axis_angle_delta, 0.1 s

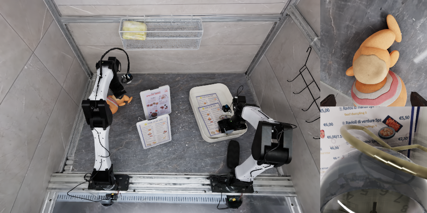R 291 -338 40, 5 2 -100, 20 -98 -1, 92. L 493 320 123, 10 11 -99, -77 -63 -15, 91. Camera -104 28 932, 52 3 -85, 2 -100 -2

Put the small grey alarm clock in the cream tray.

right gripper: 5.1
left position: 0.1 0.0 0.4; rotation: -0.22 -0.98 -0.02 0.7; gripper: 9.2
